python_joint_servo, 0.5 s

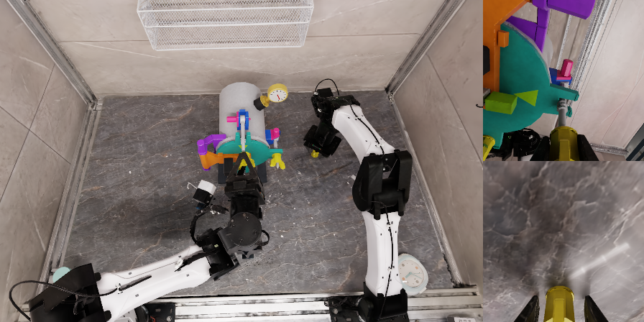R joints 8 142 123 -72 0 44, 474 -242 18, -2 0 -100, -59 -81 1, 39. L joints -63 90 51 43 -63 -101, 310 11 293, 100 -2 2, -1 26 96, 21. Camera 33 30 838, 45 -2 -89, -4 -100 0
right.servo_j([0.141, 2.481, 2.152, -1.249, 0.003, 0.763])
right.gripper.move(0.039)
left.servo_j([-1.101, 1.562, 0.890, 0.756, -1.099, -1.757])
left.gripper.move(0.021)

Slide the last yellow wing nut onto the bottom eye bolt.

right.servo_j([0.141, 2.475, 2.152, -1.249, 0.003, 0.763])
left.gripper.move(0.010)
